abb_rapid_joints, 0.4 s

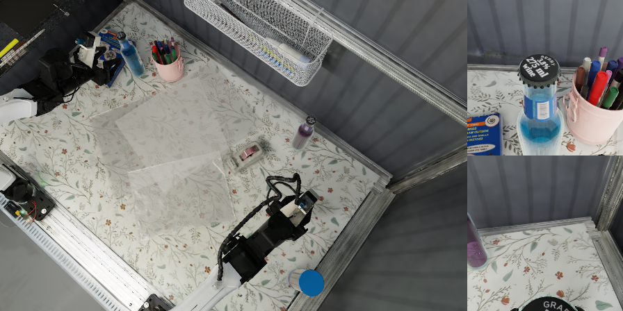R joints -11 89 61 5 0 -1, 476 -392 227, 90 -16 -40, -17 -99 0, 30. L joints 2 92 53 17 0 -1, 483 323 186, 93 3 -37, 3 -100 0, 61. Camera 244 -343 1120, 23 18 -96, 62 -78 0
T_ROB_R: MoveAbsJ [-11.4,88.5,61.2,4.7,-0.2,-0.7], vmax, fine, tool0;
T_ROB_R: g_MoveTo 29.7;
T_ROB_L: MoveAbsJ [2.0,91.7,53.0,17.3,0.1,-0.6], vmax, fine, tool0;
T_ROB_L: g_MoveTo 61.0;

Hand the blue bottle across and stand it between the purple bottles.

T_ROB_R: MoveAbsJ [-11.4,88.9,61.0,6.6,-0.1,-0.9], vmax, fine, tool0;
T_ROB_R: g_MoveTo 0.0;
T_ROB_L: g_MoveTo 59.9;
